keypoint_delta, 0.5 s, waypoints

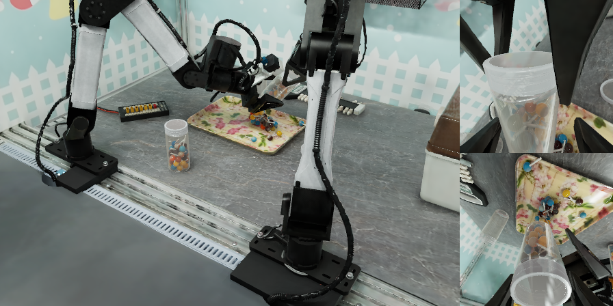R 153 444 1042, -44 80 42, -37 27 -89, 55. L 118 496 1057, 89 33 32, 10 53 -84, 79. Camera 629, 0 55 84, 100 0 0

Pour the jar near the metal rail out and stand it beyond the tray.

R500500499493505485507498513 L507498505500469532506511466
